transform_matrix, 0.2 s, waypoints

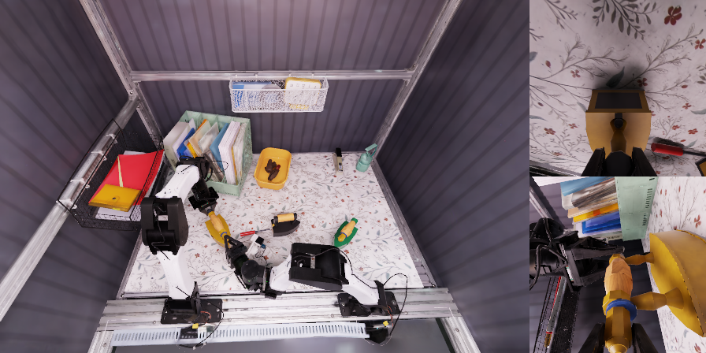R 214 189 99, 83 55 -1, -8 11 -99, 19. L 341 271 102, -14 -9 -99, 54 -84 0, 21. Camera -118 57 883, 63 -2 -78, -4 -100 0
right matrix: 0.546 -0.081 0.834 0.214 -0.827 0.109 0.552 0.189 -0.135 -0.991 -0.007 0.099; gripper: 0.019
left matrix: 0.829 0.541 -0.143 0.341 0.534 -0.841 -0.087 0.271 -0.167 -0.004 -0.986 0.102; gripper: 0.021

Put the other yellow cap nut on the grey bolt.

right matrix: 0.500 -0.231 0.835 0.216 -0.755 0.355 0.551 0.193 -0.423 -0.906 0.003 0.101; gripper: 0.012
left matrix: 0.829 0.541 -0.141 0.341 0.534 -0.841 -0.088 0.271 -0.167 -0.002 -0.986 0.102; gripper: 0.010
